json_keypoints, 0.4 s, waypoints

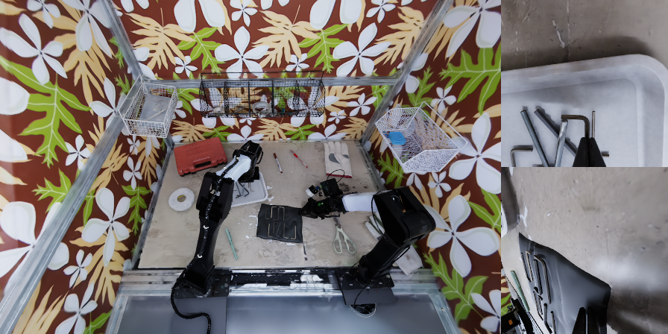R 275 -120 17, 13 68 -72, -11 -71 -69, 0. L 449 113 45, 22 0 -98, 2 -100 1, 3. Camera -118 114 892, 61 -1 -79, -5 -100 -2
{"right": {"points": [259.9, -201.9, 103.1, 276.4, -113.0, 23.6, 274.2, -127.2, 9.7]}, "left": {"points": [423.3, 113.0, 161.8, 449.6, 101.5, 44.8, 449.1, 124.0, 44.6]}}

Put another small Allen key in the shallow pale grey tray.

{"right": {"points": [255.5, -204.8, 86.3, 269.3, -121.5, 0.5, 266.5, -136.6, -12.3]}, "left": {"points": [422.8, 112.8, 164.8, 450.3, 101.9, 48.1, 450.0, 121.9, 47.9]}}
